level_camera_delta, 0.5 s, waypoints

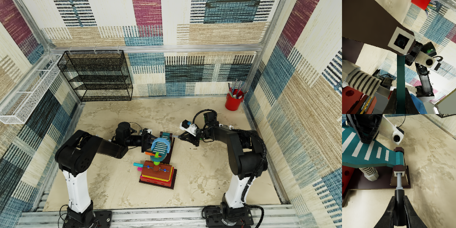R 50 791 486, -84 52 18, 21 0 98, 15. L -72 760 444, 99 11 3, 9 -88 47, 10. Camera 881, -1 77 63, 100 2 0

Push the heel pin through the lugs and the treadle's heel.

R496501502500498498485 L498500501500500500490
